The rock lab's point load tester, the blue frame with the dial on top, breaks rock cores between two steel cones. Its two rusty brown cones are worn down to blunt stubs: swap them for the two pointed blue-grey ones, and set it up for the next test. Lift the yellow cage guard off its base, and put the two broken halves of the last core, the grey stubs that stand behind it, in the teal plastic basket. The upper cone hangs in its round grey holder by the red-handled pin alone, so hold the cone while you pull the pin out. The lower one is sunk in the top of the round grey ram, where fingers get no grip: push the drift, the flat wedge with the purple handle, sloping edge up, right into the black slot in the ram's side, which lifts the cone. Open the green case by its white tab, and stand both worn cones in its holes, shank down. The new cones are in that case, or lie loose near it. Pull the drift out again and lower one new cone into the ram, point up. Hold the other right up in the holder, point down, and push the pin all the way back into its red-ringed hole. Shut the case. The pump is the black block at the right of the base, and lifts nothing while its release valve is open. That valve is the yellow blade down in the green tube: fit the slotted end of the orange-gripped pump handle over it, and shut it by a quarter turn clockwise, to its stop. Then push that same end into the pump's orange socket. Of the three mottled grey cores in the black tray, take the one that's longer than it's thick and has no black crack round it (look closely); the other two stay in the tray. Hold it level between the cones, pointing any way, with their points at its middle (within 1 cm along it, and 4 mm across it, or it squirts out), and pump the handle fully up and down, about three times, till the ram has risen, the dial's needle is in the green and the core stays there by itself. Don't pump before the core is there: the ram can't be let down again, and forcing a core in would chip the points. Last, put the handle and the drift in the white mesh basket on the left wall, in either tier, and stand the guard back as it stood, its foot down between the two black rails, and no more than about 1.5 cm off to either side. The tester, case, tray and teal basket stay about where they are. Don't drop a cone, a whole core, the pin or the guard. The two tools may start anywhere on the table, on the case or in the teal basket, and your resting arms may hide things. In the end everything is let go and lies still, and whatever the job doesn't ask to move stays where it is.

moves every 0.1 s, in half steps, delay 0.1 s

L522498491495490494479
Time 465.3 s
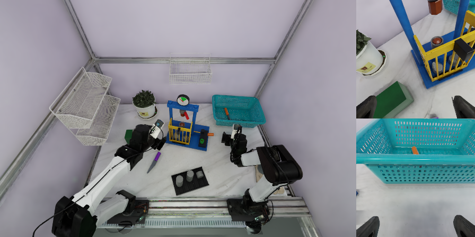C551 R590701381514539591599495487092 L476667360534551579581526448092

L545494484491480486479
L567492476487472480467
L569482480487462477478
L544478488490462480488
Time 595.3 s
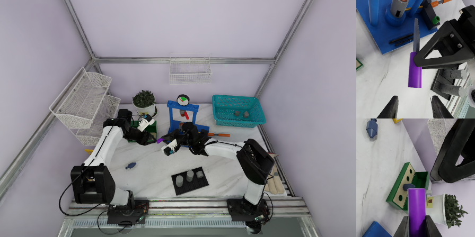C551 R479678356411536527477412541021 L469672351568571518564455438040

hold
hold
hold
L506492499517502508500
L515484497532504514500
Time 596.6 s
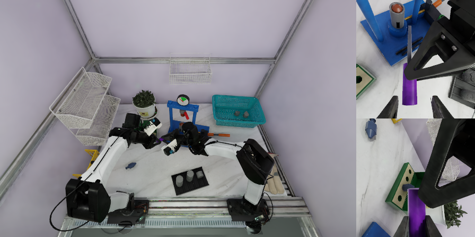C551 R479678356411536527477412541021 L475674351559573533563483425040

L506532509496496505500
L506534505496498505500
L506532505496498505500
L508532503496498505500
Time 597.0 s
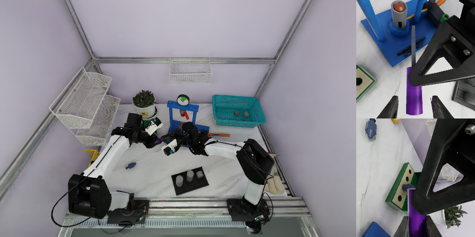C551 R479678356411536527477412541021 L476676353559574532564482425040

L506526502496496505500
L503522500
L501516498
L500516497
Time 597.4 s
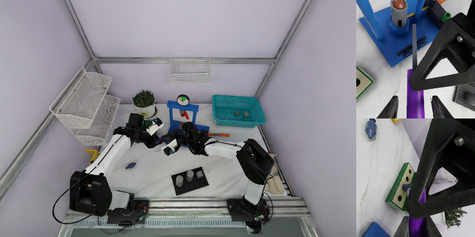C551 R479678356411536527477412541021 L476678354558575532564482425040

L501516496
L501516496
L501512498
L500506500
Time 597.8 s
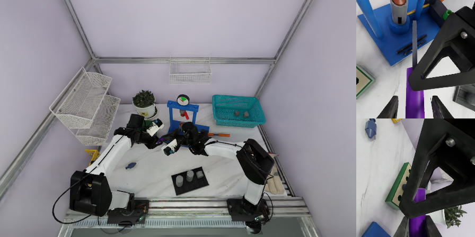C551 R479678356411536527477412541021 L477680353557576531565482426040

hold
hold
hold
hold
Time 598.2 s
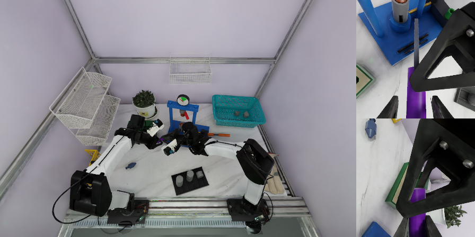C551 R479678356411536527477412541021 L476680354556576532565482426040

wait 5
L500496500501502498460
L500498500501502498460
L500498500500500500481
L500498500500500500481
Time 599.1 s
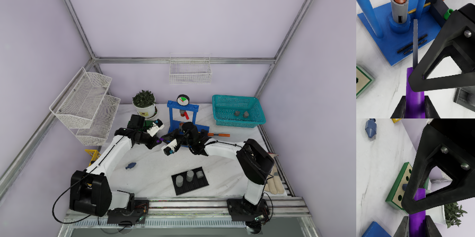C551 R479678356411536527477412541021 L477680353557576532565482426019

L500498500500500500481
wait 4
R500500500500500500522
R498500499500500500522
R498500499500500500519
hold
hold
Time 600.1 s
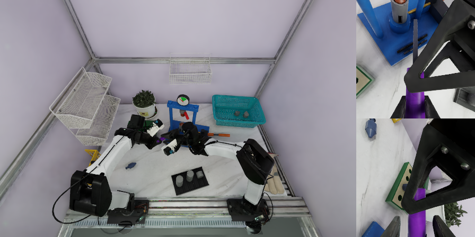C551 R479678356411536527477412541041 L477680353557576532565482426019

hold
R519476495503500502500
R537454488506500505500
R553432480510500507500
R549434479510500507500
R551448476504500508500
R553476473496502505500
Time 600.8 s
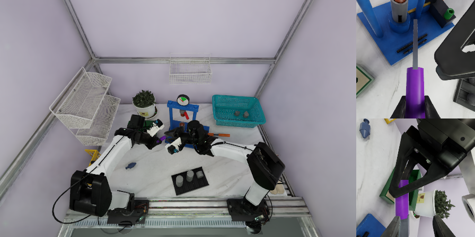C551 R485669355410531530482409538041 L477680353557576531565482426019

R548498477484510511500
R535494481475518519500
R524488488471524528500 L496516505518494503490
R522480497470530532500 L496534509534490506490
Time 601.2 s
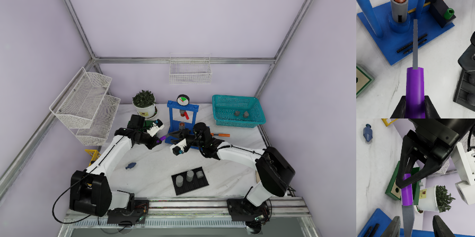C551 R492670353411530533487412546041 L477680353556576532565483426019

R521474499474528533500 L499564514532488507490
R520468497478526531500 L504578528524486505490
R520468497482524529500 L508582546519484505490
R515470497487518523500 L504566544516486502490
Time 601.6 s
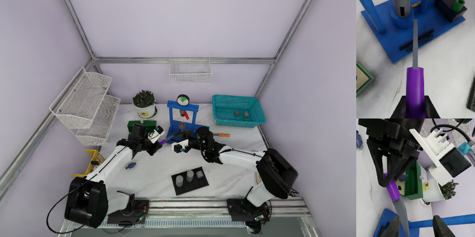C551 R495670353413526541504420560041 L477690352553574542568493427019

R522474497485522526500 L515552549516488502490
R530476498480526530500 L528536559519488502490
R538480499474530533495 L535524560516492499490
R542478502472532537495 L533518553510492500490
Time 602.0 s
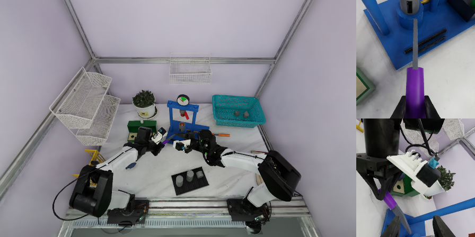C551 R498670353415522548518428566041 L480698358549573547571498430019

R545478507471534538494 L517506541508492499490
R548480509471534538500 L510494533508494499490
R550484513471534538500 L506492525510496497490
R553486516471536538500 L504498518506496499490
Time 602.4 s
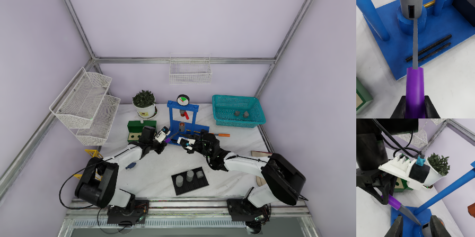C551 R504670354421519558539443572035 L482700361548572550572499431019

R555490517471536538494 L503500515
R558492519471536538494 L502502514
R559494522471538538500 L503502512
R560496523471538538500 L503500510
